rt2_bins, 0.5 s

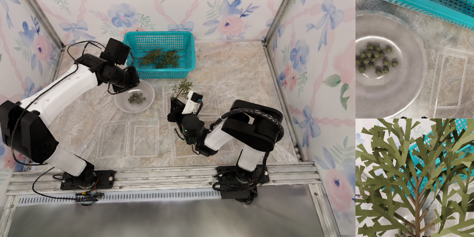R 278 -43 136, 94 34 -8, 21 -74 -64, 7. L 337 113 178, 41 -27 -87, 15 -92 36, 13. Camera -169 -39 838, 46 -2 -89, -4 -100 0

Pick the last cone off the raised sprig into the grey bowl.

0 128 128 128 128 128 128 255 139 160 99 146 125 111 255
